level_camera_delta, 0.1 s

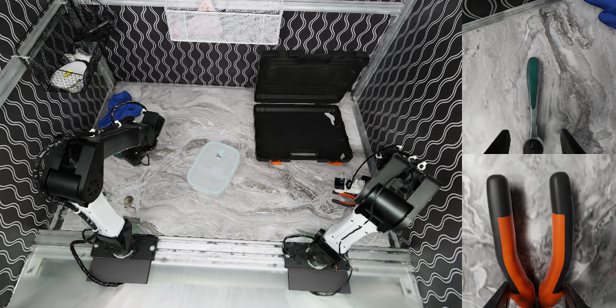R 456 834 329, -4 100 0, 31 2 95, 47. L -363 787 493, -59 77 26, 42 1 91, 47. Camera 855, 1 85 53, 100 -1 0

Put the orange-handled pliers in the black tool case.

R500450506500501499456 L500500500500500500499
